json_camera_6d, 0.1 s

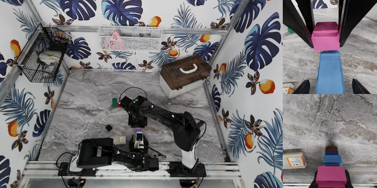R -20 191 880, -2 59 81, 100 2 1, 31. L -17 259 893, -3 -59 81, 100 2 5, 63. Camera 946, 2 -57 -82
{"right": {"position": [-0.020, 0.191, 0.880], "rotation": [0.011, -0.806, 0.591, 1.000, 0.018, 0.007], "gripper": 0.031}, "left": {"position": [-0.017, 0.259, 0.893], "rotation": [0.051, -0.806, -0.590, 0.998, 0.025, 0.052], "gripper": 0.063}}

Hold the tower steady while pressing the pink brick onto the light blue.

{"right": {"position": [-0.020, 0.192, 0.880], "rotation": [0.009, -0.806, 0.591, 1.000, 0.017, 0.008], "gripper": 0.024}, "left": {"position": [-0.017, 0.256, 0.889], "rotation": [0.035, -0.808, -0.589, 0.999, 0.017, 0.035], "gripper": 0.055}}
